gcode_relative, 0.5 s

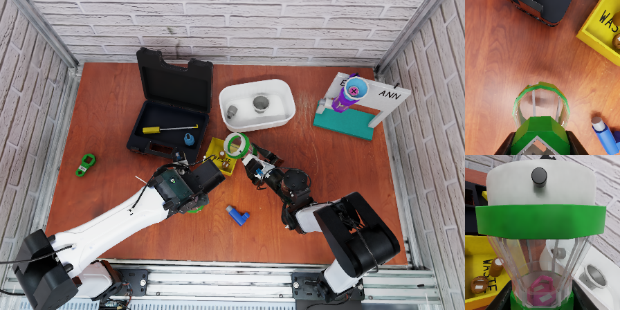R 365 -80 114, 74 65 -15, 64 -62 45, 44. L 233 88 115, 22 6 -97, 26 -96 0, 43. Camera 67 -30 911, 34 0 -94, 2 -100 1

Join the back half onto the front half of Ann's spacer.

T1 G91 G1 X0.0 Y0.0 Z0.0 A0.0 B0.0 C0.0 S0.0
T2 G91 G1 X65.2 Y-8.4 Z93.2 A-17.2 B3.9 C4.7 S0.0
